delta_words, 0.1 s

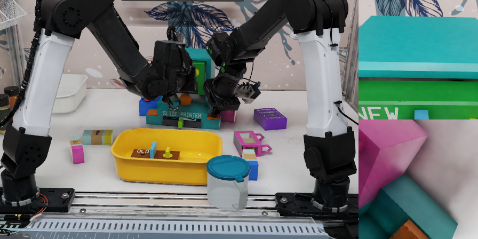R 98 418 1087, -21 88 43, 32 48 -81, 0. L 8 313 1118, 19 13 97, 98 -1 -19, 8. Camera 467, 0 37 93, 100 0 0

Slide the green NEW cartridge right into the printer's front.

R down 5 away 1 tipaway 0 L right 1 away 4 tipaway 0 close 8
